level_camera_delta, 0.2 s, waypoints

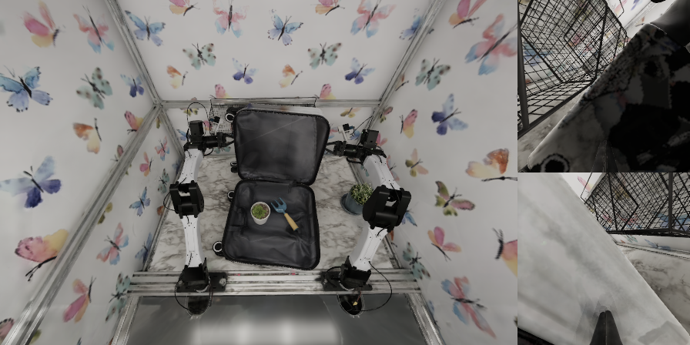R 309 580 625, -92 12 38, 35 72 60, 0. L -120 582 678, 95 11 28, 27 -73 -62, 0. Camera 897, 0 78 63, 100 0 0

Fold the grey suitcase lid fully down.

R490495485500497503500 L510490480502505499500
